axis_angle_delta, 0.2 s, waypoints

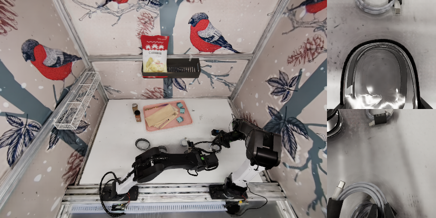R 278 -287 55, 7 63 -78, 99 -16 -4, 7. L 160 -114 44, 41 -1 -91, 6 -100 4, 72. Camera -122 56 887, 65 0 -76, -1 -100 -1

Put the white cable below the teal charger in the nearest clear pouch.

right position: 0.2 -0.2 0.0; rotation: -0.71 -0.31 0.63 0.4; gripper: 0.2
left position: -0.3 -1.2 -1.6; rotation: -0.72 -0.31 -0.62 1.6; gripper: 6.7
